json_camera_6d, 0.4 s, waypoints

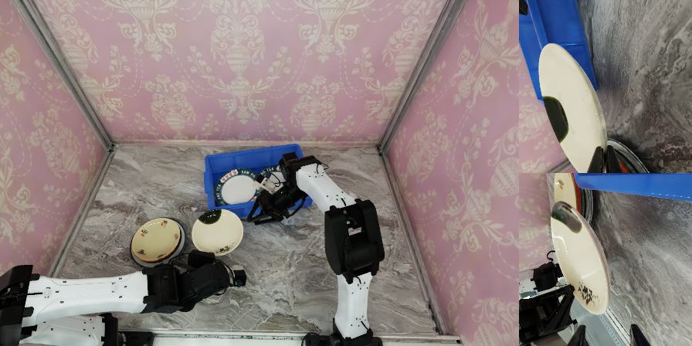R -15 137 837, -74 59 32, 60 37 71, 34. L -134 232 792, 15 -20 97, -11 97 22, 4. Camera 886, -1 -62 -78
{"right": {"position": [-0.015, 0.137, 0.837], "rotation": [-0.303, -0.719, 0.626, 0.595, 0.370, 0.713], "gripper": 0.034}, "left": {"position": [-0.134, 0.232, 0.792], "rotation": [0.983, 0.137, -0.126, -0.108, 0.970, 0.216], "gripper": 0.004}}

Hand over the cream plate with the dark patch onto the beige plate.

{"right": {"position": [0.044, 0.162, 0.811], "rotation": [-0.313, -0.729, 0.609, 0.611, 0.336, 0.717], "gripper": 0.034}, "left": {"position": [-0.201, 0.208, 0.786], "rotation": [0.997, -0.065, 0.036, 0.059, 0.985, 0.159], "gripper": 0.000}}
